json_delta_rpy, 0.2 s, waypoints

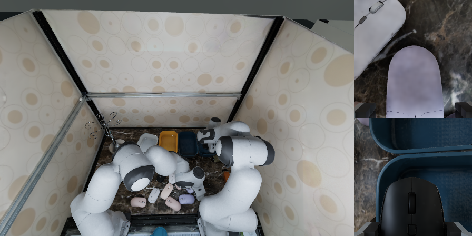R 496 -356 112, -14 1 -99, 99 -4 -14, 58. L 202 -202 33, 0 1 -100, -93 -37 0, 78. Camera -91 -49 1128, 66 -4 -75, -3 -100 3

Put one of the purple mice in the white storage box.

{"right": {"position": {"x": 0.4, "y": 0.0, "z": 0.2}, "rotation": {"roll": 0.0, "pitch": -0.1, "yaw": -0.4}, "grip": 0.23}, "left": {"position": {"x": 1.6, "y": -12.1, "z": -8.0}, "rotation": {"roll": -0.5, "pitch": -0.2, "yaw": -0.2}}}
